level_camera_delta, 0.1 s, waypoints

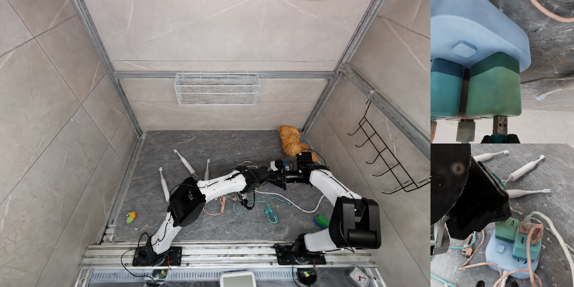R 239 719 410, -91 37 18, 20 1 98, 18. L 104 781 441, -18 77 61, -96 -1 -27, 13. Camera 886, 0 76 65, 100 -1 0

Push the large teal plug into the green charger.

R500499501501499499499 L501495496498499497487
